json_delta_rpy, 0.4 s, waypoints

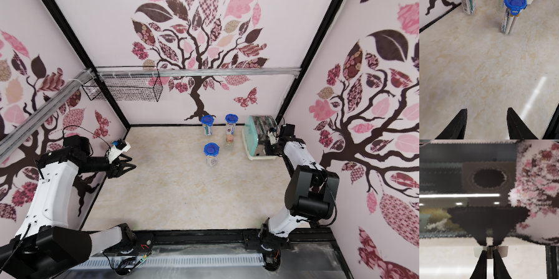R 407 -399 129, 49 0 -87, 0 -100 0, 8. L 269 288 252, 44 -57 -70, -78 -62 1, 47. Camera -58 -58 796, 64 0 -77, -2 -100 -1

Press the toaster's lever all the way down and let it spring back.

{"right": {"position": {"x": 1.1, "y": -1.0, "z": -17.7}, "rotation": {"roll": -0.1, "pitch": 0.1, "yaw": -0.5}, "grip": 0.08}, "left": {"position": {"x": 0.1, "y": -0.1, "z": 0.1}, "rotation": {"roll": -0.1, "pitch": -0.1, "yaw": 0.0}}}
